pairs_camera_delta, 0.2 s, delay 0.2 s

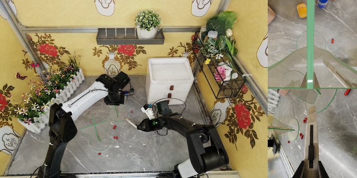R 37 218 876, -75 34 56, 63 13 77, 25. L -101 83 892, 0 43 90, 100 6 -2, 5. Camera 894, 1 -64 -76

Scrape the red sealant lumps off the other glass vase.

R: position x=+0 y=+0 z=+0 grip=-25 | L: position x=-9 y=-11 z=-11 rotation rx=+1.5 ry=+12.8 rz=+13.7 grip=-5
